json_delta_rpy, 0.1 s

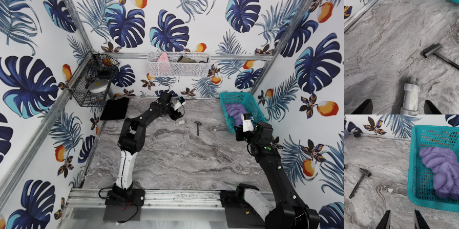R 330 -311 205, 86 12 -50, 15 -99 1, 27. L 504 17 113, 38 -61 -69, -85 -52 -1, 58. Camera -125 63 881, 63 0 -78, 1 -100 1

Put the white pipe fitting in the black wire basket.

{"right": {"grip": 0.30}, "left": {"position": {"x": -1.2, "y": 2.1, "z": -1.7}, "rotation": {"roll": 0.2, "pitch": 0.1, "yaw": -0.9}, "grip": 0.72}}
